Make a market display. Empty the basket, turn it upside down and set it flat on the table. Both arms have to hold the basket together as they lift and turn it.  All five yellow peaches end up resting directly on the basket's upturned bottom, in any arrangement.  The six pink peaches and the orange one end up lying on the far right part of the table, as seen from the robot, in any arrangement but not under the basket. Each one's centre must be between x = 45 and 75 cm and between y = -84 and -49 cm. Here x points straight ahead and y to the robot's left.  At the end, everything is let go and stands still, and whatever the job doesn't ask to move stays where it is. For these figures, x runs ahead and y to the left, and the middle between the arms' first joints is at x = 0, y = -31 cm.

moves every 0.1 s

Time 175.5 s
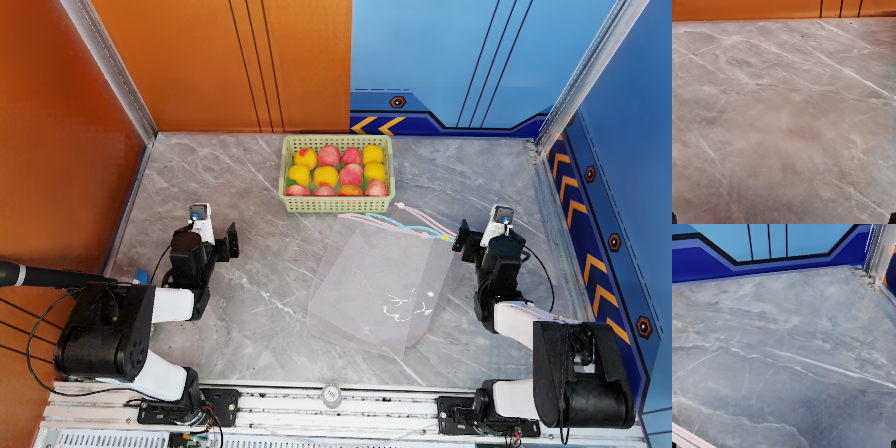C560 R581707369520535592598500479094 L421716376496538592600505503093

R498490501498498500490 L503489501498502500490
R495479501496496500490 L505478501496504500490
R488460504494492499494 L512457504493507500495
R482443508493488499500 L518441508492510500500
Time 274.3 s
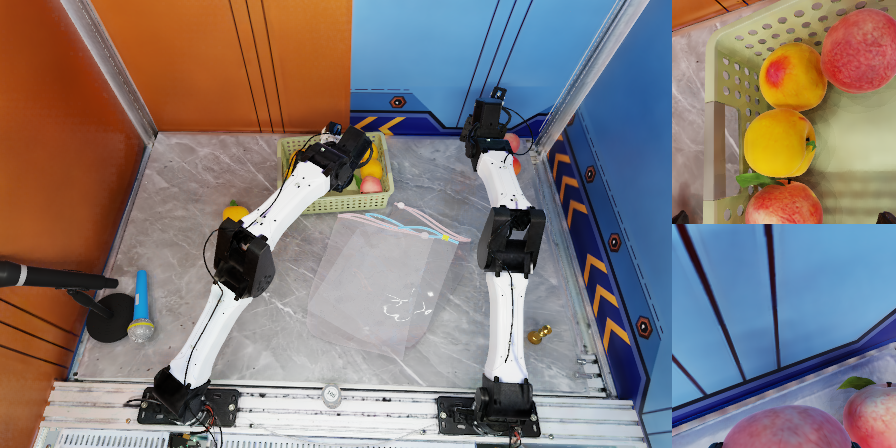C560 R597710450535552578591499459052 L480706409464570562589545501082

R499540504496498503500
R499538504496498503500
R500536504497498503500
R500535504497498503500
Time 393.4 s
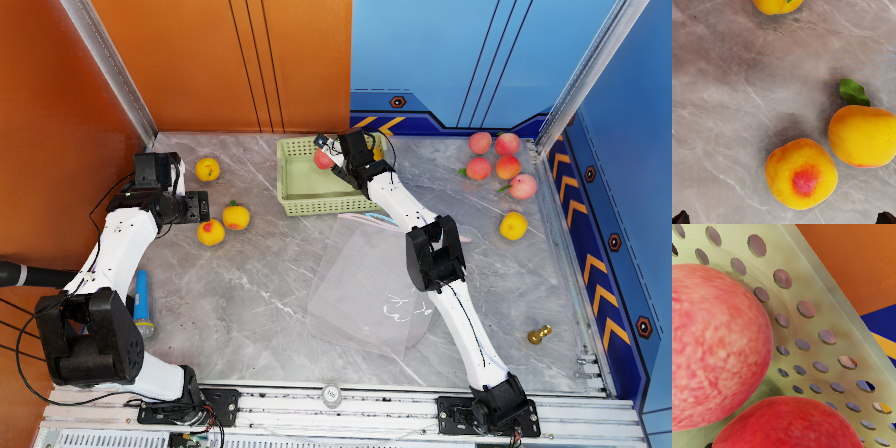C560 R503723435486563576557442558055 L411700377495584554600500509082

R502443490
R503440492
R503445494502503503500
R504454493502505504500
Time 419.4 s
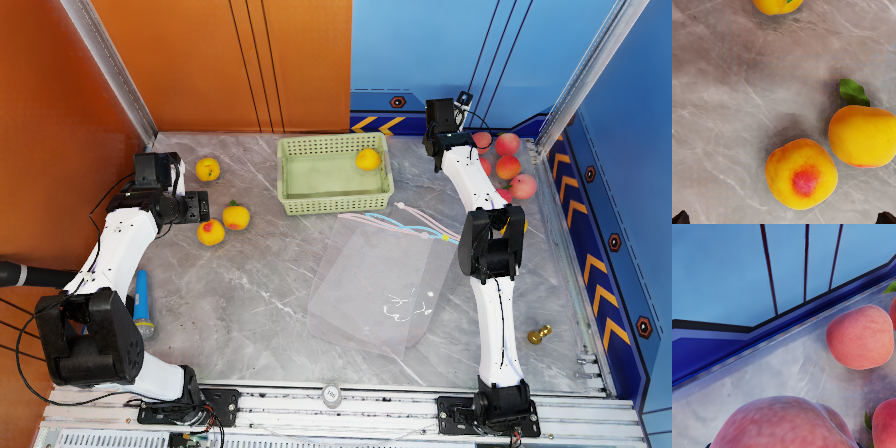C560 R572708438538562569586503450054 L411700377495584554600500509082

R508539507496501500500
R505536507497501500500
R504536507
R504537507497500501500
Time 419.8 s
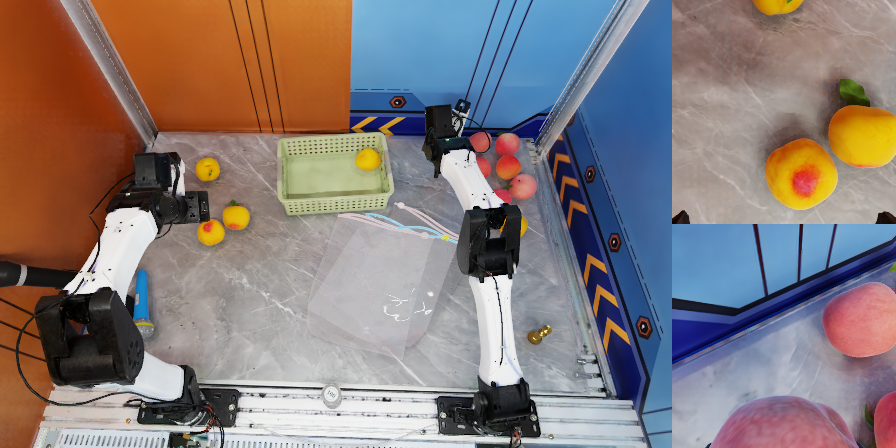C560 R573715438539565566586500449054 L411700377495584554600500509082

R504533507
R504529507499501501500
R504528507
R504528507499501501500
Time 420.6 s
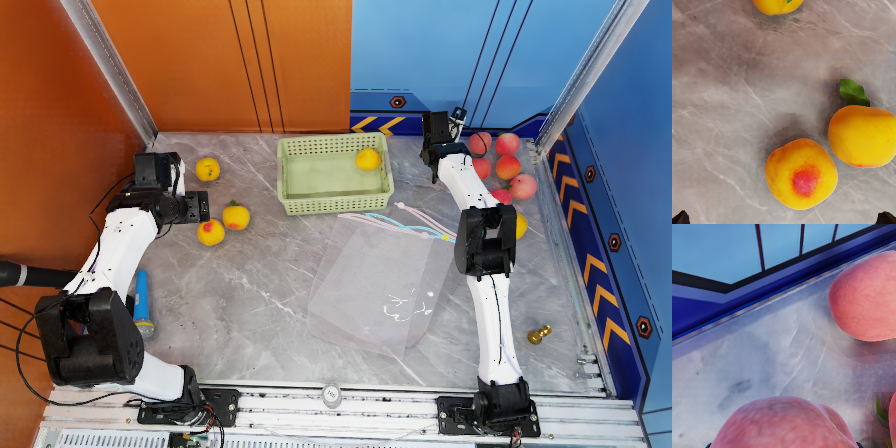C560 R573722438538567564586498450054 L411700377495584554600500509082

R504523507
R505522505
R505520505
R504519505
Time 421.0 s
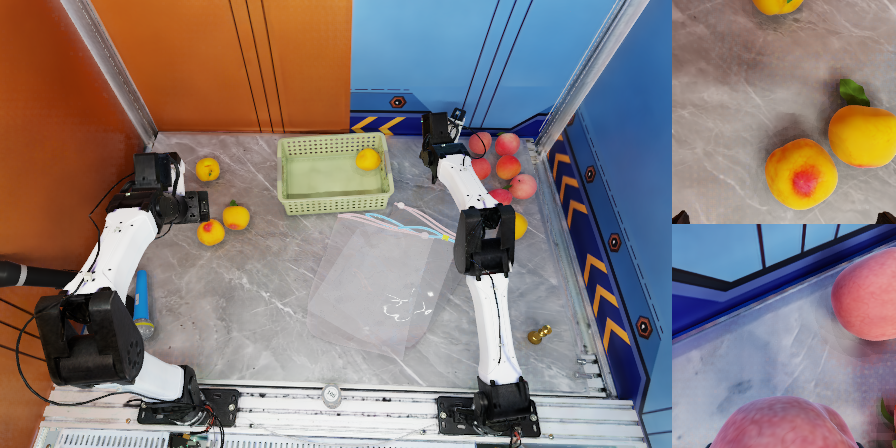C560 R573723438538567564587498450054 L411700377495584554600500509082

R505518505
R504518505
R505518505
R504516504
R503509503
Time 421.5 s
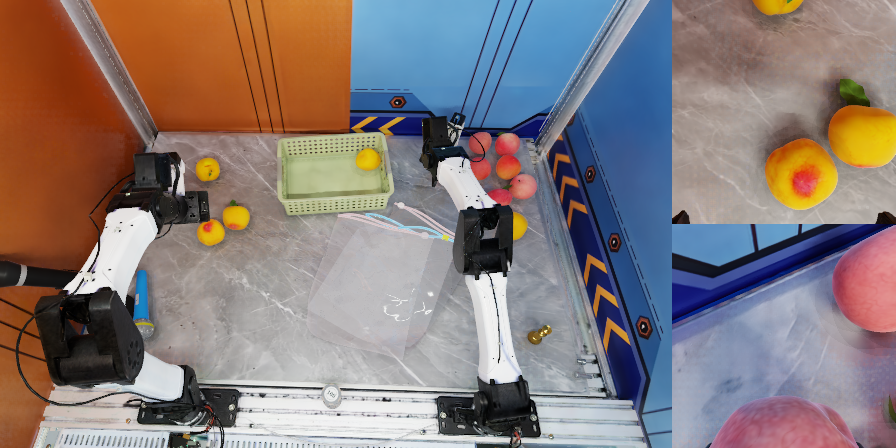C560 R574728439539568562586497450054 L411700377495584554600500509082

R501500503
R499494504
R499495503
R499496501
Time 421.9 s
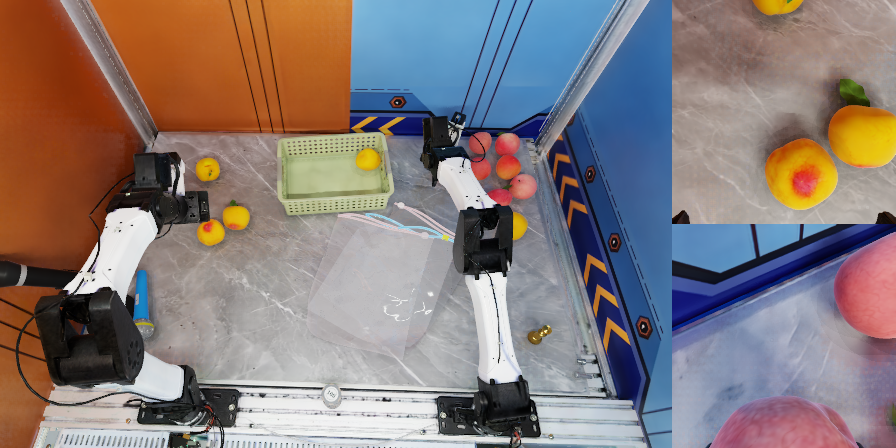C560 R574727440538567563586499449054 L411700377495584554600500509082

hold
R500501499
R500501499
R500501499
R500501499
R499501499
R500501499
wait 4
R500501499500500500517
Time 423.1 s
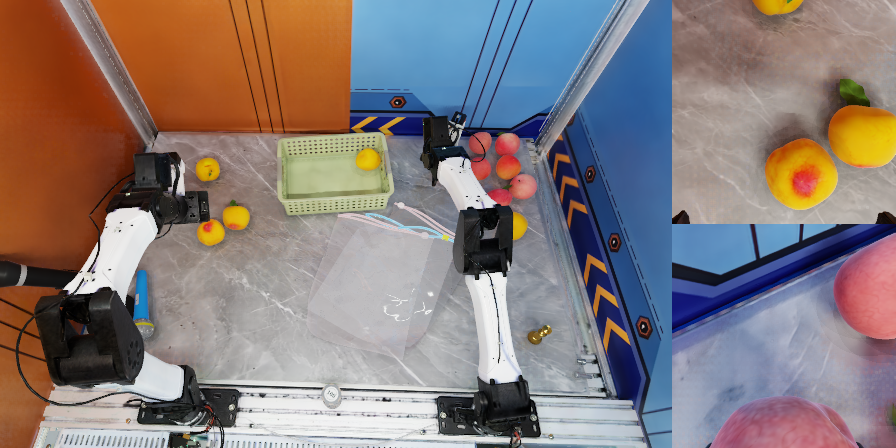C560 R574727440538567563586499449057 L411700377495584554600500509082

R500500499500500500517
R500500499500500500512
hold
R497491496
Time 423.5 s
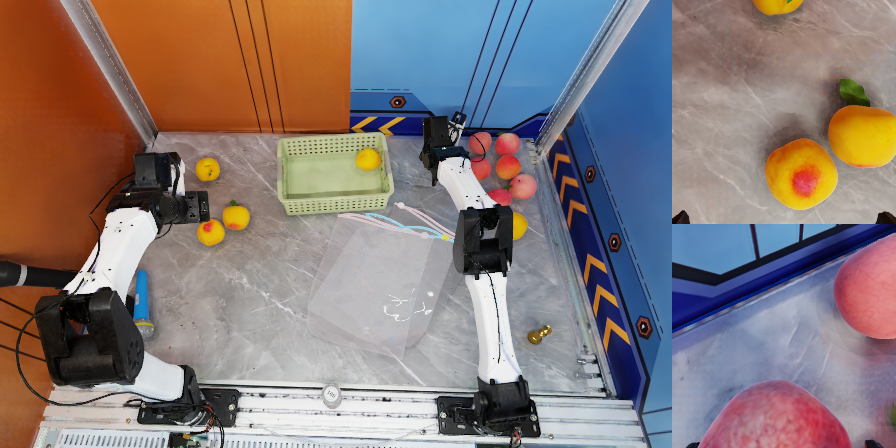C560 R574727440538567563586499449071 L411700377495584554600500509082

R495481492
R494468490500498498500
R495452489501497497500
R493432494502492492500
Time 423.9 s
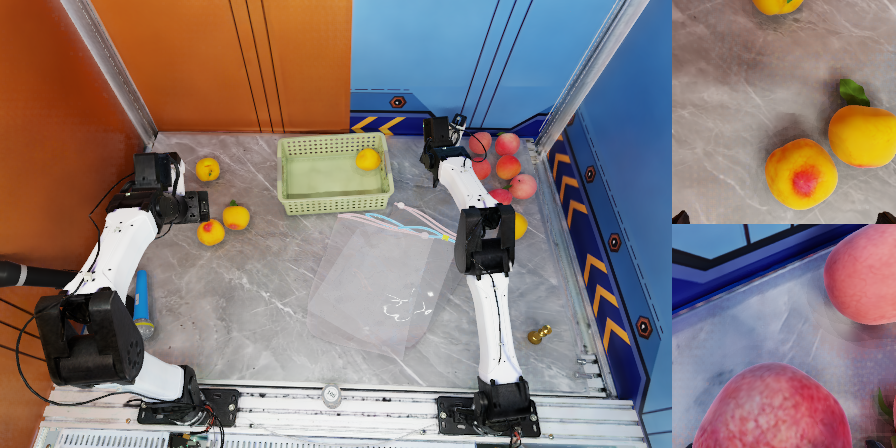C560 R574725437539569561586496450071 L411700377495584554600500509082

R490422496503487488500
R475423493502483484500
R462427489501481481500
R454440486501482481500
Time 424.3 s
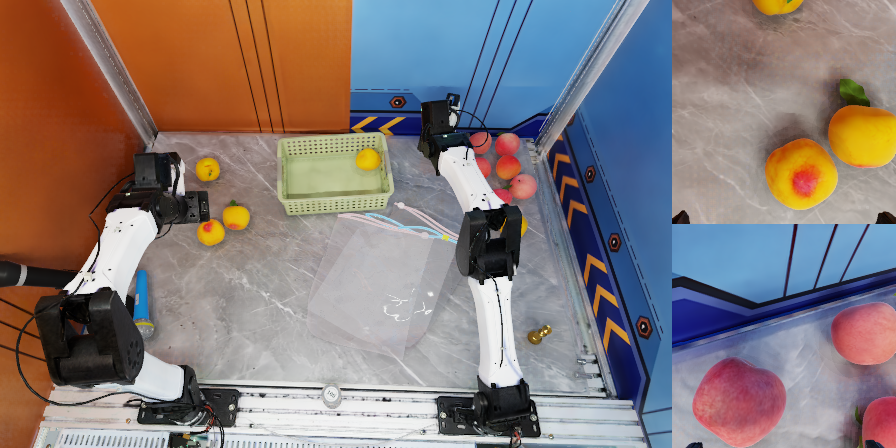C560 R567707436537563568592486464071 L411700377495584554600500509082

R453453483500483482500
R460464483499486484500
R465470483500488484500
R466472482501489485500
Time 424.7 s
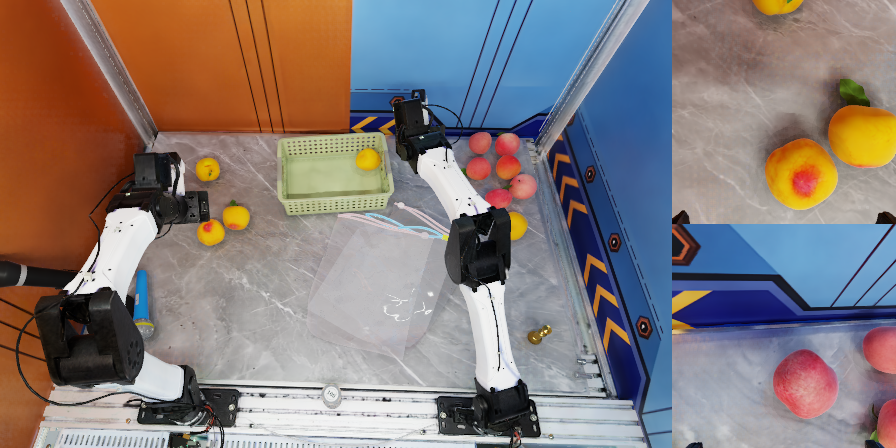C560 R551701432533561572594472480071 L411700377495584554600500509082

R466471480502489485500
R474469487504491490500
R472469488505491490500
R471471486506491490500
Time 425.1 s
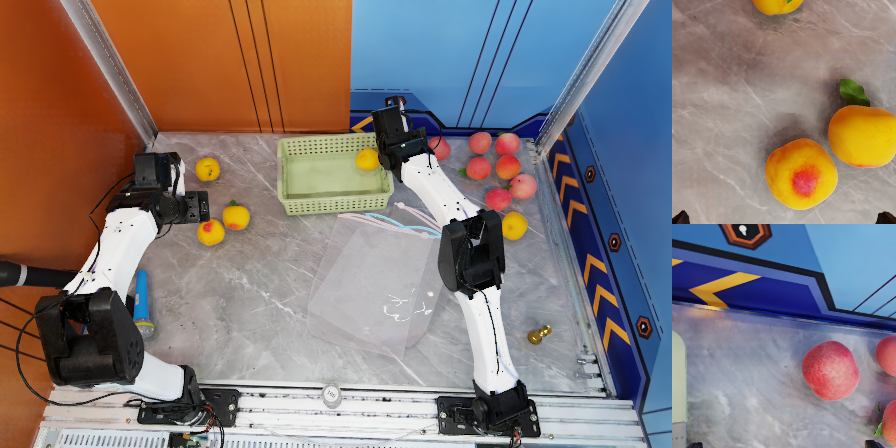C560 R541700428531560574592462491071 L411700377495584554600500509082

R467474482505491489500
R473474485505492491500
R468473485506491491500
R468473484505491491500
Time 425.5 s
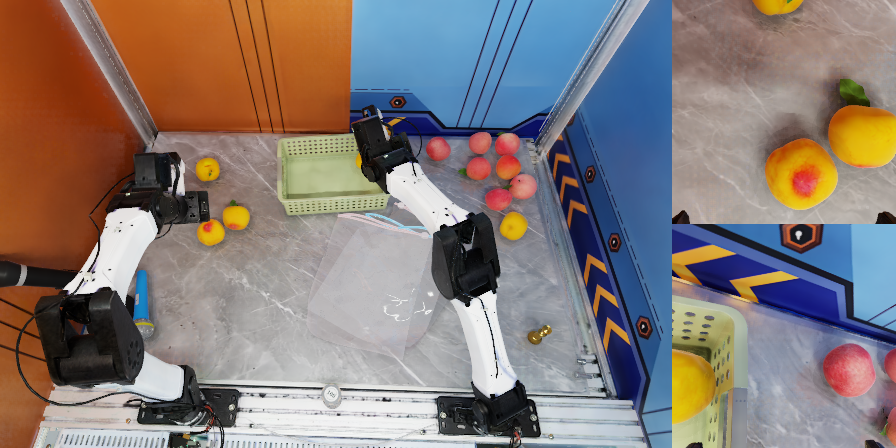C560 R529700423529557577588452502071 L411700377495584554600500509082

R465474481505490489500
R474474486505493492500
R471477485505492491500
R471479486505492491500
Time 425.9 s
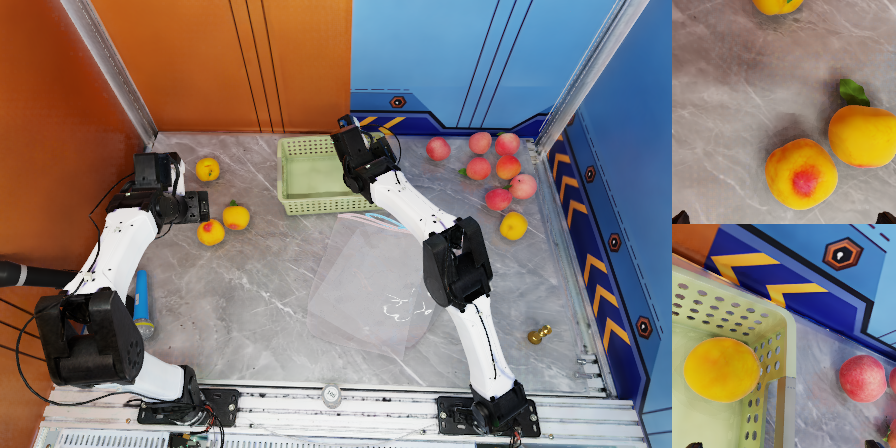C560 R518700418526555580582445511071 L411700377495584554600500509082

R471481486505491491500
R474483487504492492500
R478486492504493493500
R484488497504494494500
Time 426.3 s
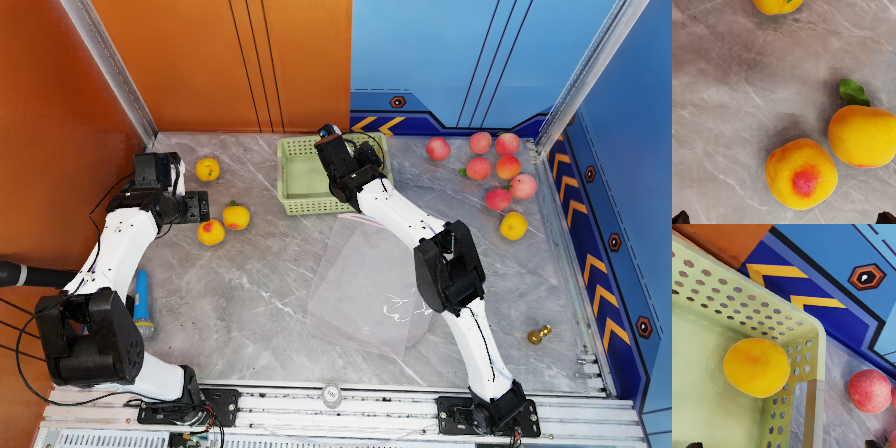C560 R510700415523553582576438519071 L411700377495584554600500509082

R488492500504495494500
R490495501504496494500
R491499501503496495500
R490503500502496495500
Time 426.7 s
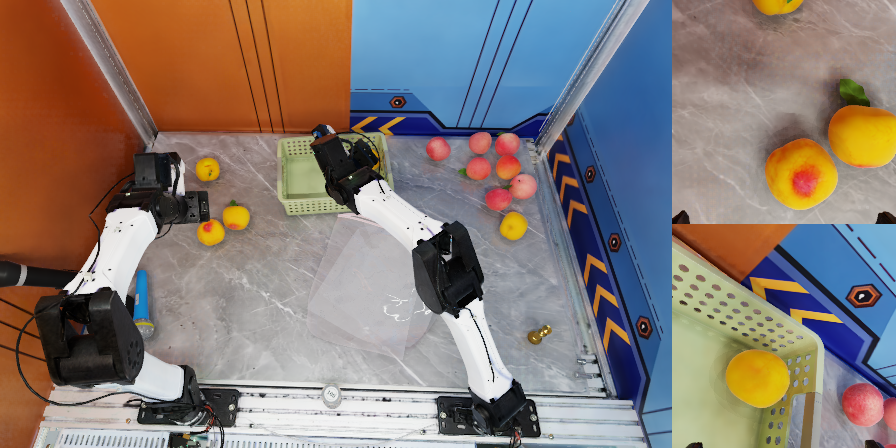C560 R507698415521550584573435520071 L411700377495584554600500509082

R490506499501496495500
R490510499501497495500
R490513499500497495500
R492512499500498495500
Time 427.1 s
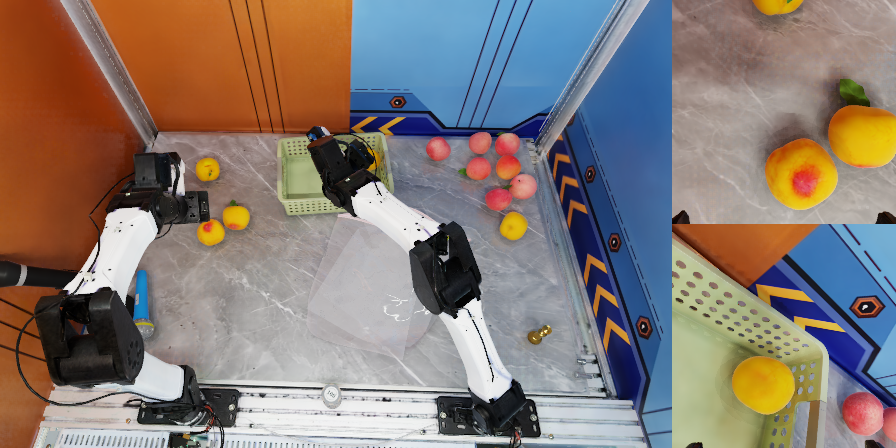C560 R505699415519549585571433523071 L411700377495584554600500509082

R495509499500498496500
R497505499
R498502500
R498503499
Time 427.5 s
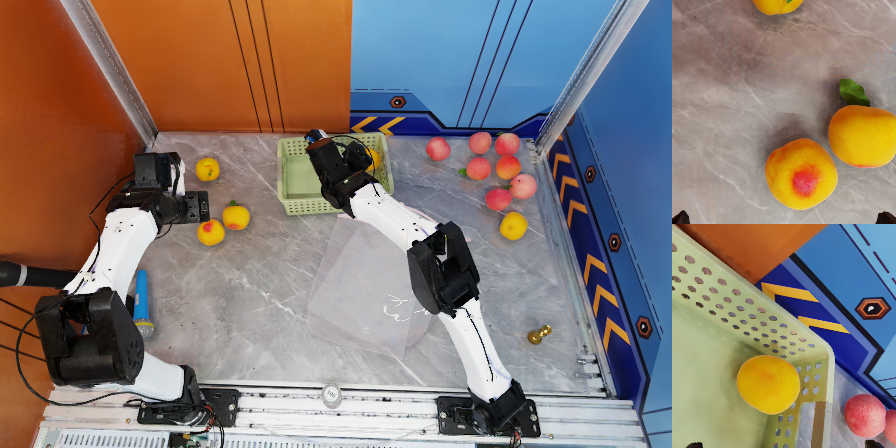C560 R504700416519549585569432524071 L411700377495584554600500509082

R498503499
R498503499
R499502499
hold
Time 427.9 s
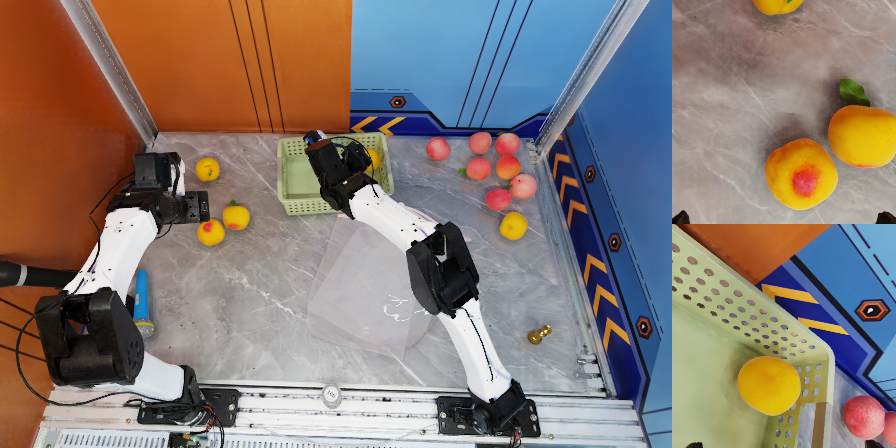C560 R504701415519548585569431524071 L411700377495584554600500509082

R500502500
hold
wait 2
R501504501497505506505
R503506503494509512505
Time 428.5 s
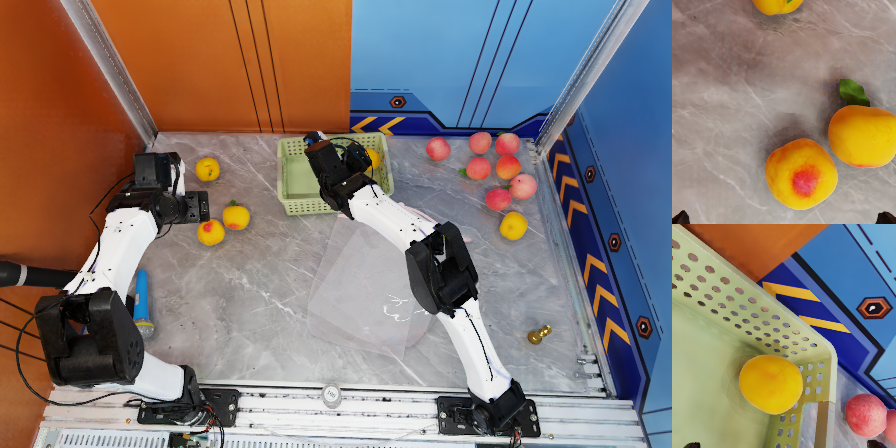C560 R504702416520549585570432523074 L411700377495584554600500509082

R506510507494509512500
R510514509495508510500
R514522516495505506500
R518528525496504504500
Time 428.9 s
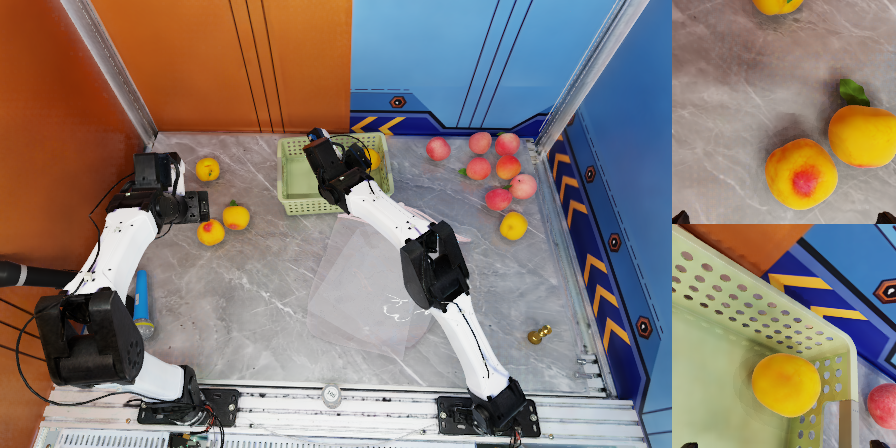C560 R505707419522553582576438520075 L411700377495584554600500509082

R515521522497502503500
R514521523497501503500
R511517526498500503500
R506509523500499504500
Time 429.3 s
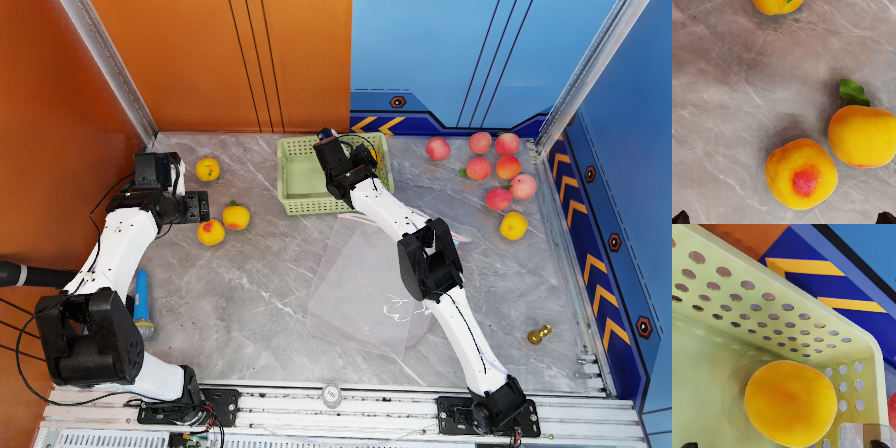C560 R509716426524555580578440519075 L411700377495584554600500509082

R509514521
R510515518497499501500
R507511518
R508511515
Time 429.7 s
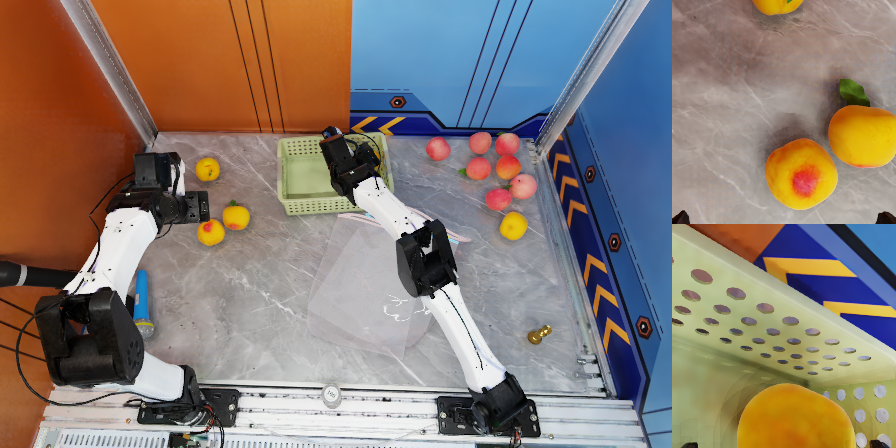C560 R512721432524555580578440518075 L411700377495584554600500509082

R509511510
R508508509
R506503507
R505502507
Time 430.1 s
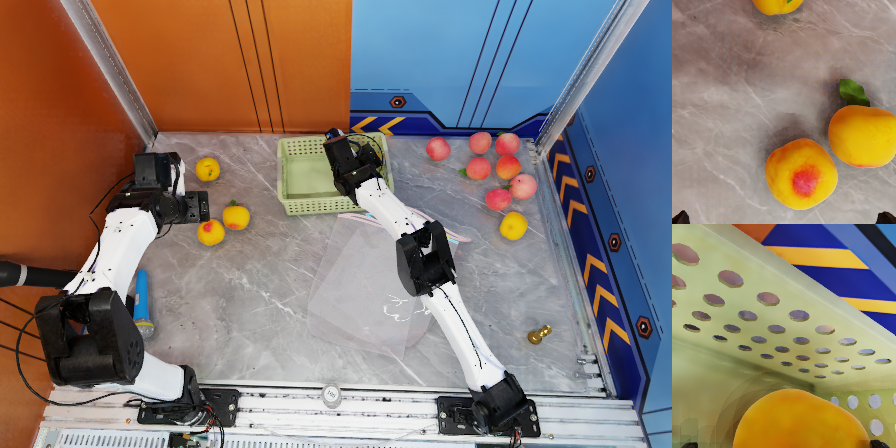C560 R513725434524556579578440519075 L411700377495584554600500509082

R505502507
R506505507
R508507506
R508508506
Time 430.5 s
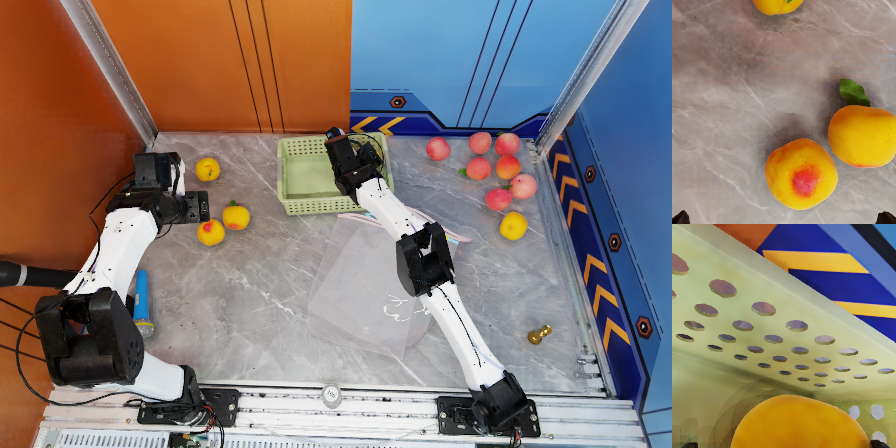C560 R514726436524555580578440519075 L411700377495584554600500509082

R507507505
R506506504
R505505502
R504504501497499501500
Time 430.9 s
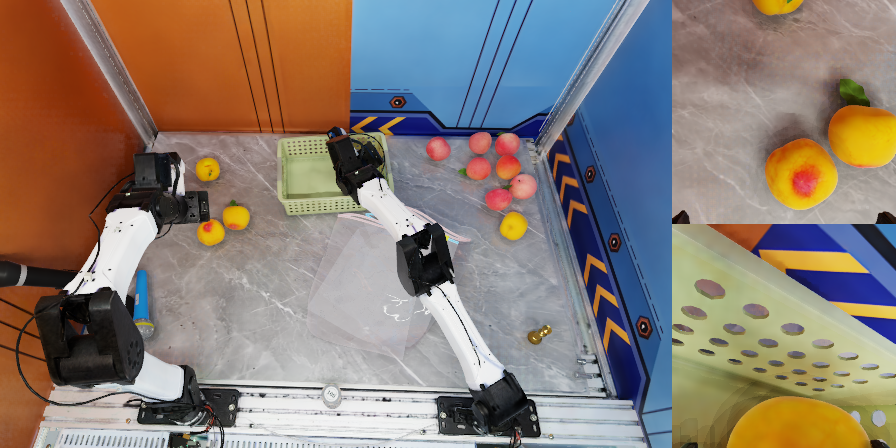C560 R514726437524555580578440518075 L411700377495584554600500509082

R504504500497499501500
R504504500497499501500
R504504500
R504503500
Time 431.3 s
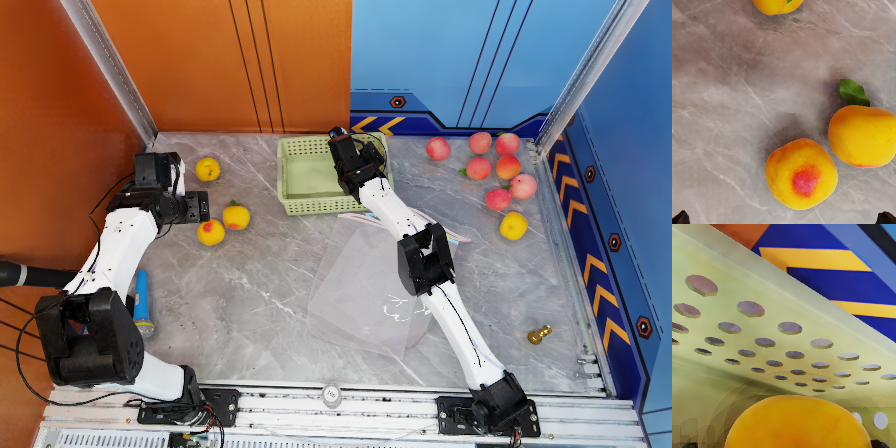C560 R515727437523556580578441519075 L411700377495584554600500509082

R502502499
R500502499
R499501499
hold
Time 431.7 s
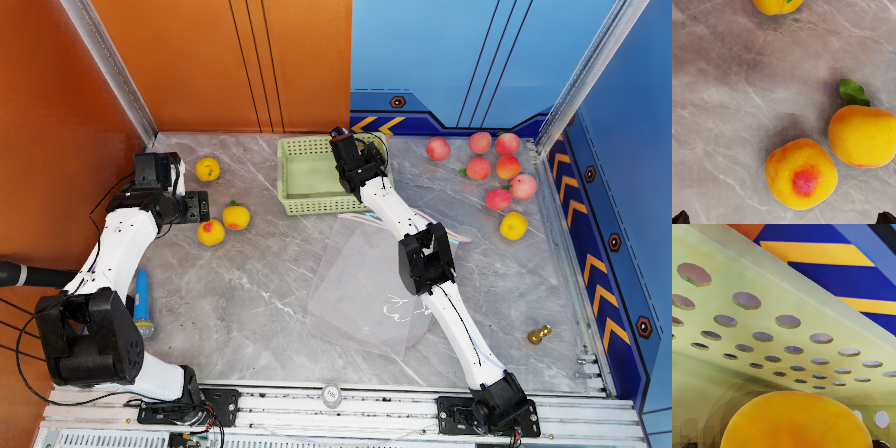C560 R516727437522557579578441520075 L411700377495584554600500509082

hold
hold
R499500500501500500495
R499500500501500500495
R499500500501500500492
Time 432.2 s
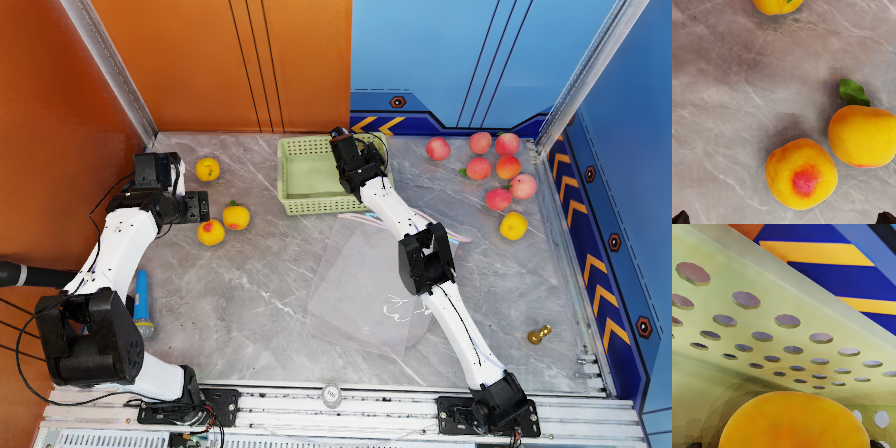C560 R516727437523557579578441520070 L411700377495584554600500509082

R499500500500500500492
R499500499500500500492
R498500499500500500492
R498501499500499500492
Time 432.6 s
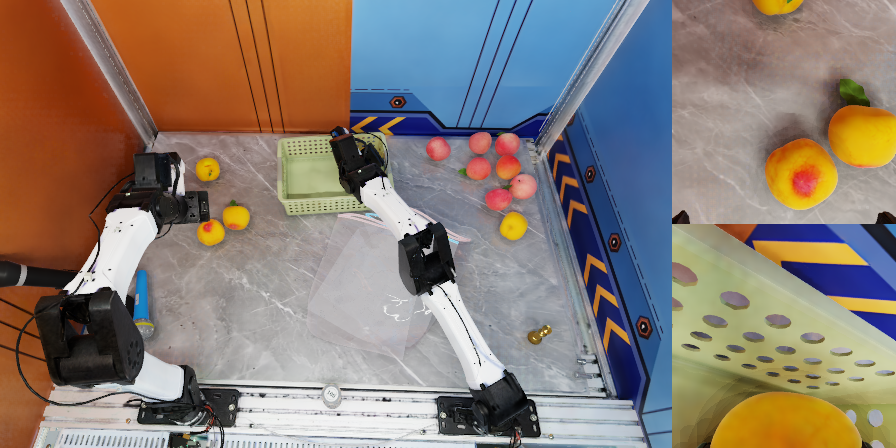C560 R516727437524556579578440519060 L411700377495584554600500509082

R499501499499499500492
R499501499499499500492
R498501498499499500492
R498501498499499500495
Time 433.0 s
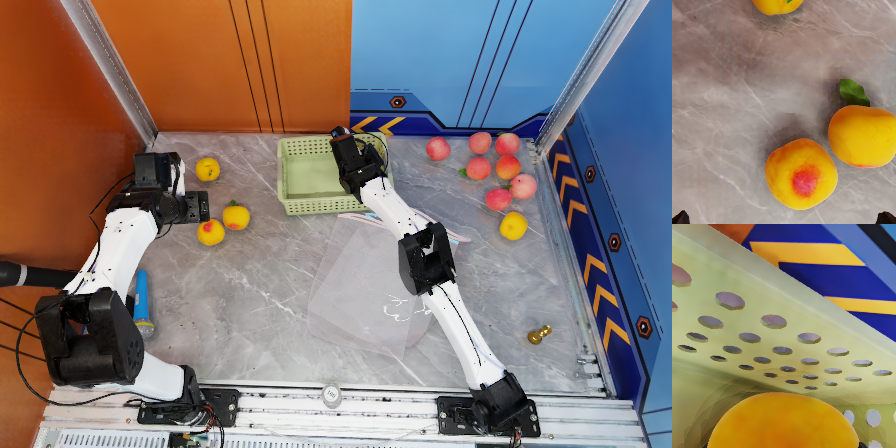C560 R517727437524556580578440518057 L411700377495584554600500509082

R499501499499499500506
hold
hold
R499502499
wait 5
R499498499
R499495500500500501500
R499491501501500501500
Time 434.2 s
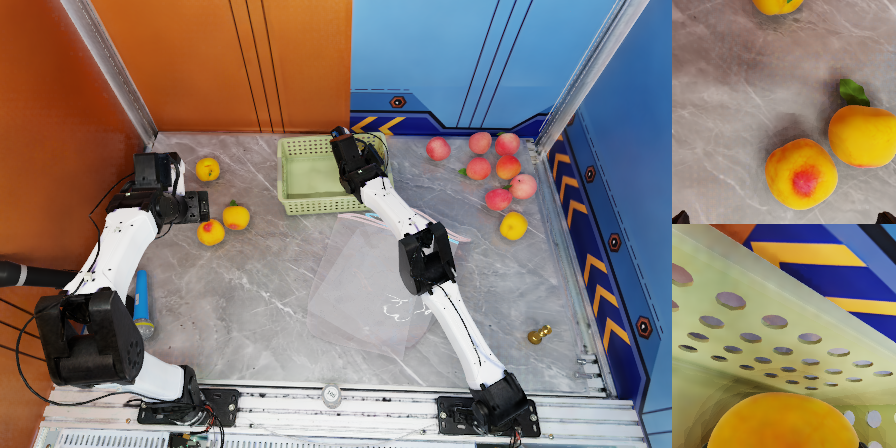C560 R517727437524556580578440519057 L411700377495584554600500509082

R499487502502500502500
R499478502504500502500
R499469502506500503500
R499459502508501503500
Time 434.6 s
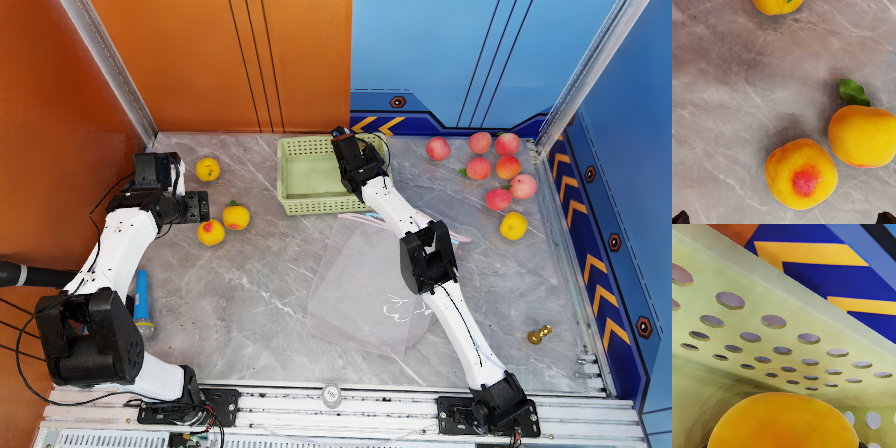C560 R516726437522557579578442521057 L411700377495584554600500509082

R499448503510501503500
R500437505512502503500
R501427505513503503500
R502418505515505505500
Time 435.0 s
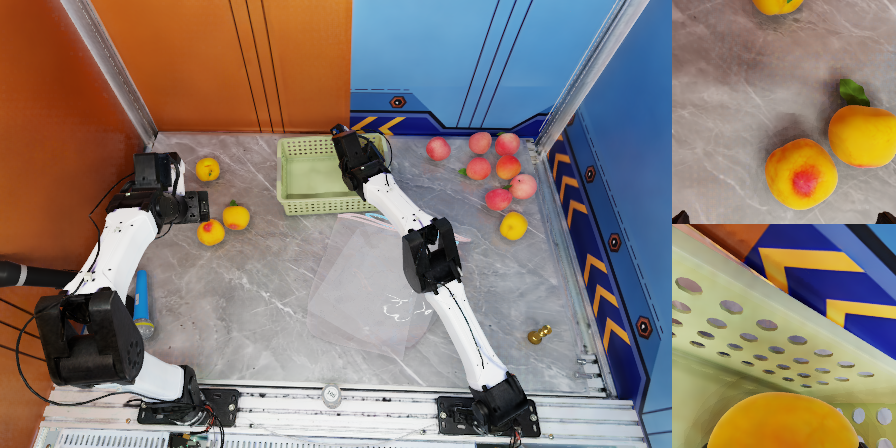C560 R516722435519559579579443523057 L411700377495584554600500509082

R502425506514505504500
R502422505515506505500
R503422505516508507500
R504422503516509508500
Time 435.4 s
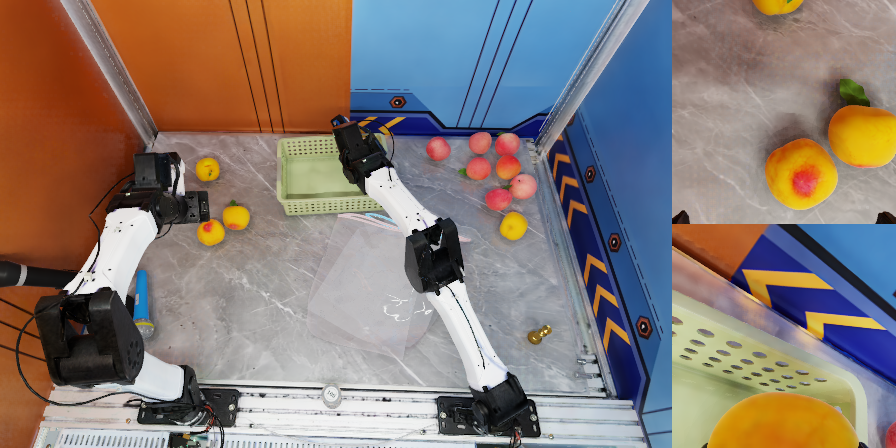C560 R516714435519558579580444522057 L411700377495584554600500509082

R504428504516508508500
R510422499516510509500
R510429500515510507500
R515426496514512509500
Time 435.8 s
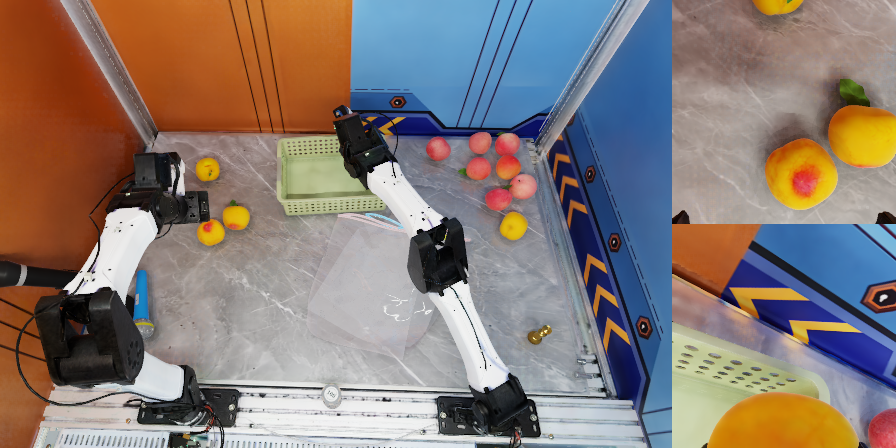C560 R516706433518556580583448518057 L411700377495584554600500509082

R526434491512513509500
R537440483509514508500
R538443483509514507500
R541443489514514509500
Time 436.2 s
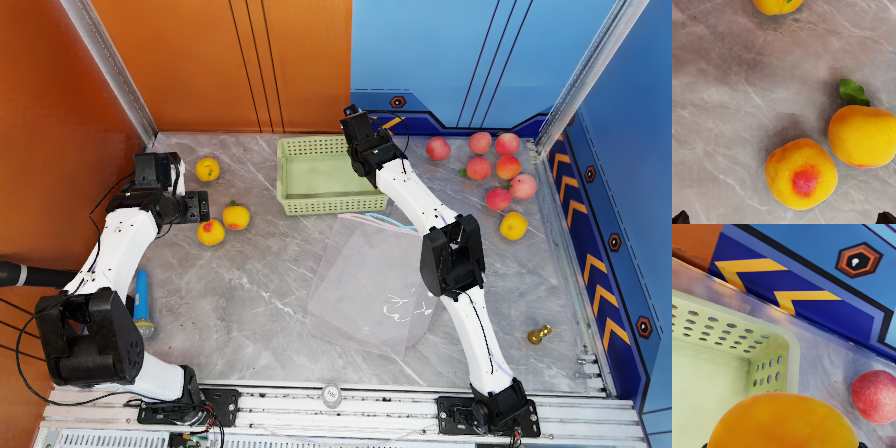C560 R522700425521561577586451515057 L411700377495584554600500509082

R544453490515514510500
R547463487514514510500
R536459496516512510500
R533455498518511510500
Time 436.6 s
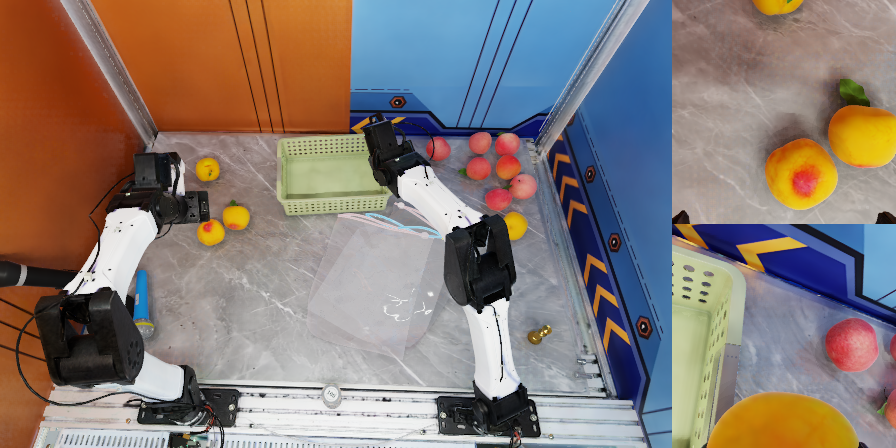C560 R535702416525564573589456509057 L411700377495584554600500509082

R533455496518511510500
R538458491517512510500
R533456497517511509500
R534456498518511509500
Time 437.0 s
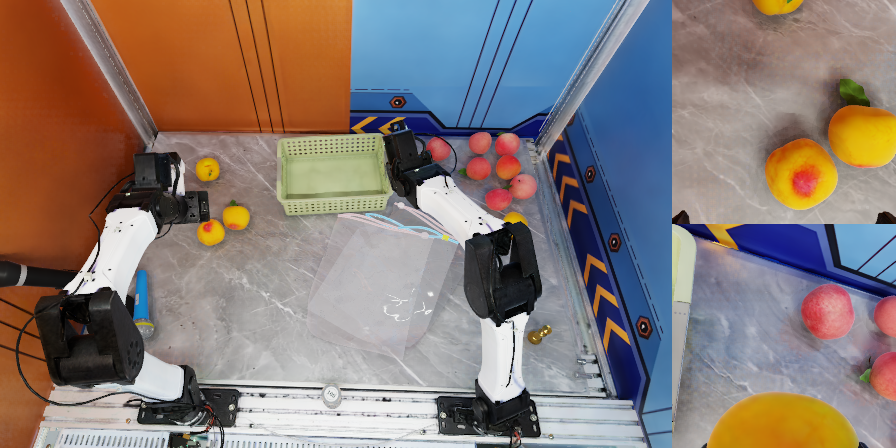C560 R544702409525564572592461503057 L411700377495584554600500509082

R535459495517511509500
R540464490516512509500
R534461496516511508500
R534461497516511508500
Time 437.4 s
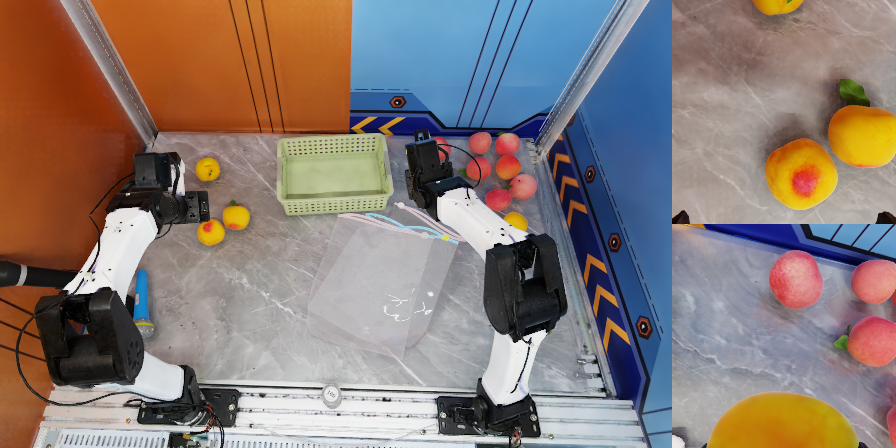C560 R554702402526565571594467496057 L411700377495584554600500509082

R535462496516511507500
R540466490515511507500
R535465495515511506500
R535465496515511506500
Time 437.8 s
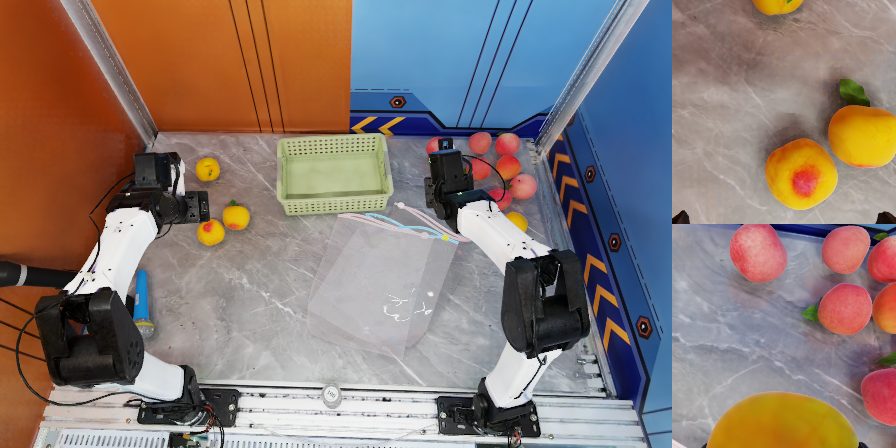C560 R564702395527566570596472489057 L411700377495584554600500509082

R535466496515510506500
R541469490514511506500
R536468495514510505500
R535467496515510505500
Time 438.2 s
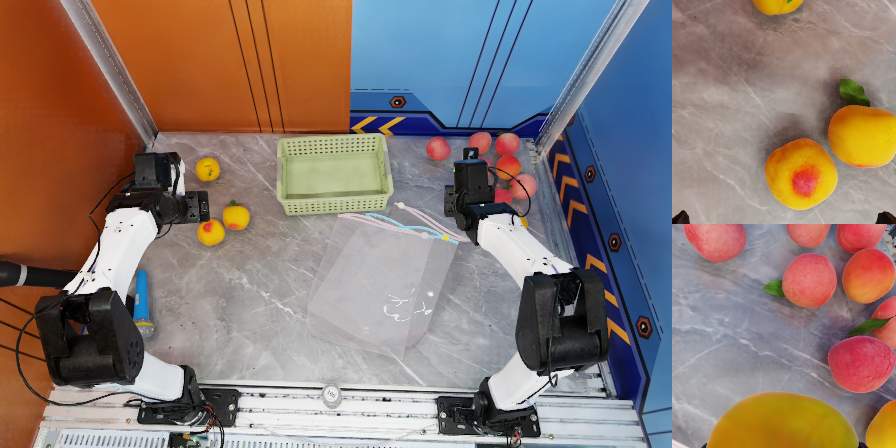C560 R574703388527568568596479483057 L411700377495584554600500509082

R535468495515510505500
R541472490514511505500
R537470495514510503500
R536469496514509503500
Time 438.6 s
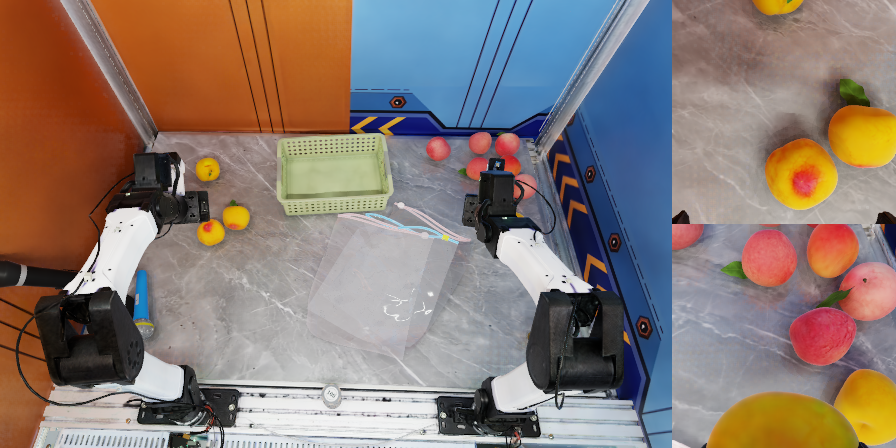C560 R584703381528569567596485476057 L411700377495584554600500509082

R536470495514509503500
R542472490513510504500
R537471494513509502500
R536473495512509501500
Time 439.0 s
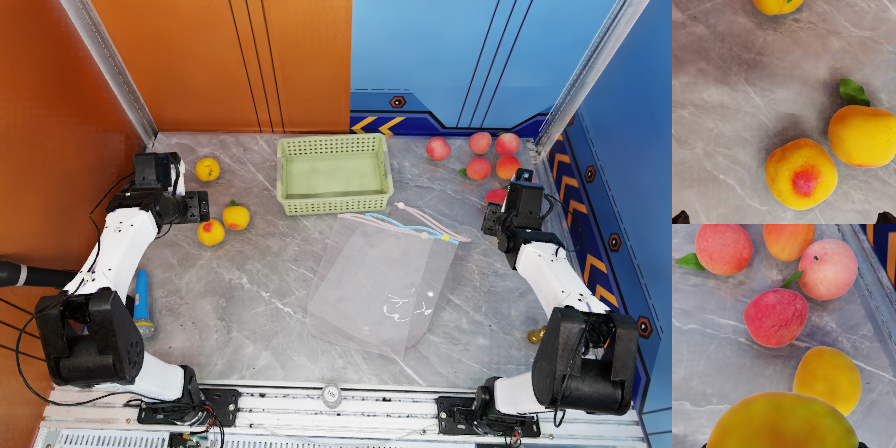C560 R594704374528570566595491469057 L411700377495584554600500509082

R537478493512508501500
R542481489511509502500
R537479493511508500500
R533484497508506499500
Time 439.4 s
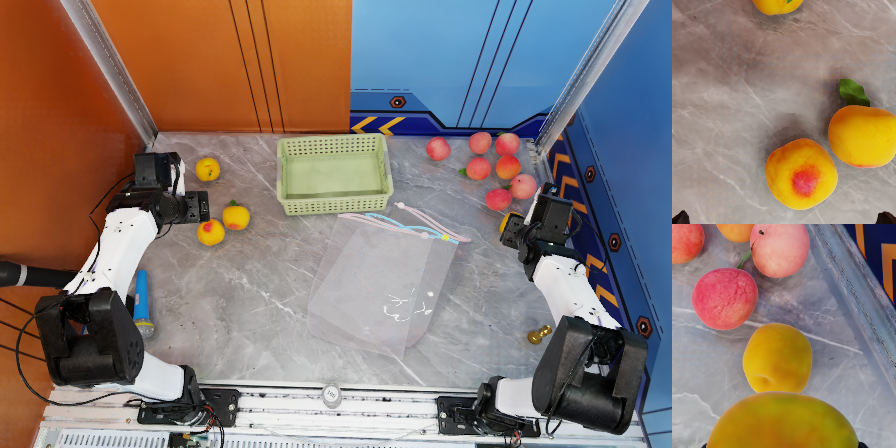C560 R604706366528572564592498462057 L411700377495584554600500509082

R531493498505505500500
R529497498503504499500
R528509499499504499500
R522519501496502499500
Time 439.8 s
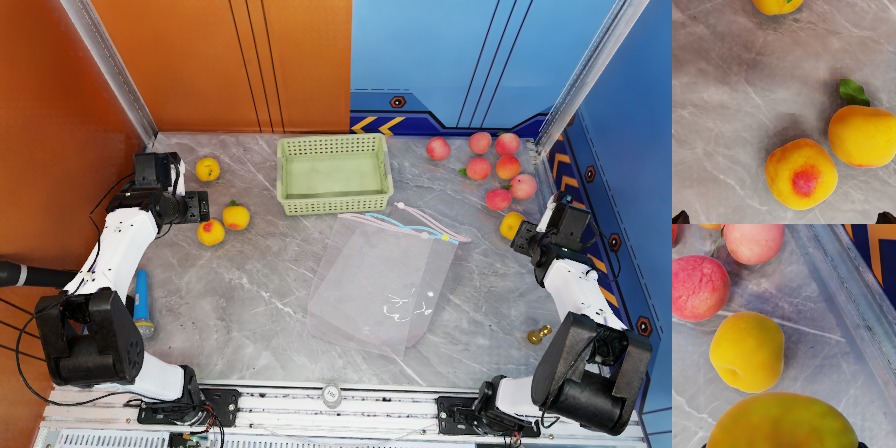C560 R609711363525575561591502460057 L411700377495584554600500509082

R518518502496502498500
R516516504496502497500
R514511506498502496500
R514508509499502496500
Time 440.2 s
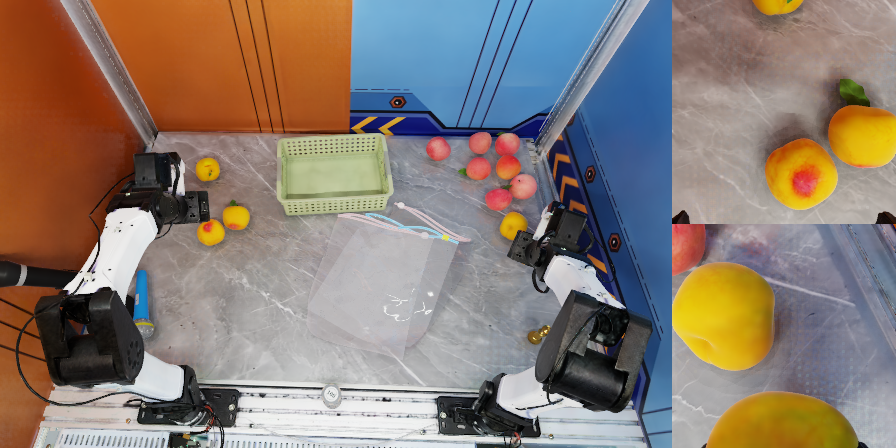C560 R609721361520582554592503461057 L411700377495584554600500509082

R515505509500503496500
R516501510501503495500
R517497511502503494500
R517495512503503494500
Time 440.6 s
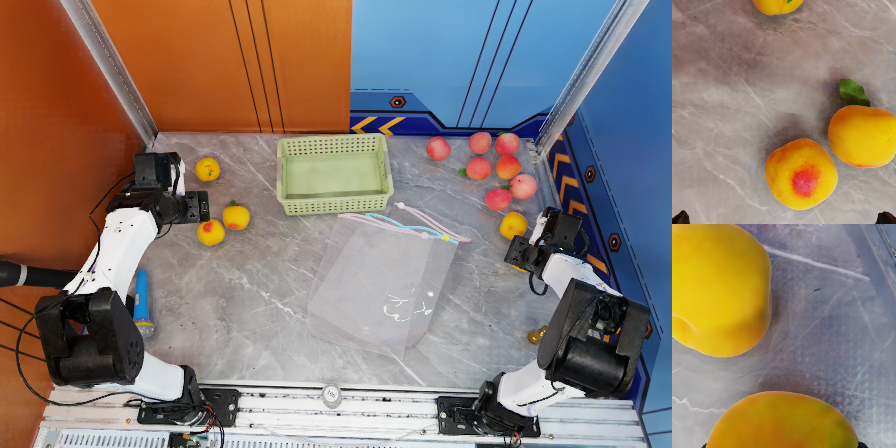C560 R609726360518585549592504461057 L411700377495584554600500509082

R517494513503503493500
R517494514503503493500
R517495513503503494500
R517496513502503494500
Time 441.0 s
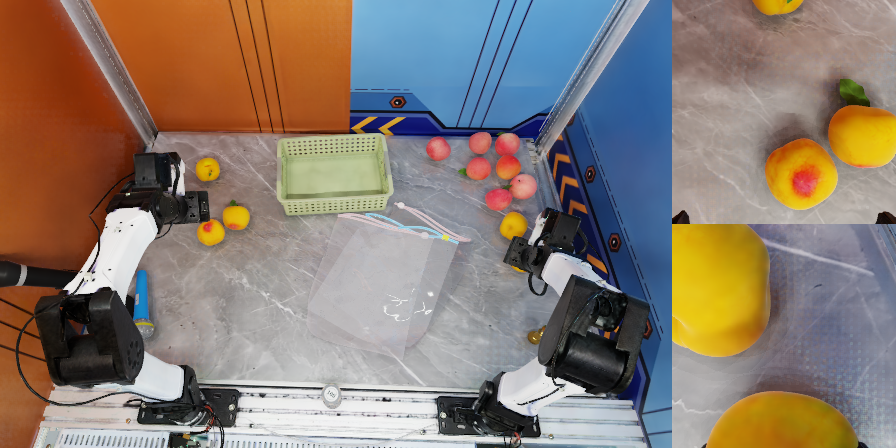C560 R609728360517586549592504461057 L411700377495584554600500509082

R517496513502503494500
R517498513502503494500
R516498511502503494500
R516498510502503494500
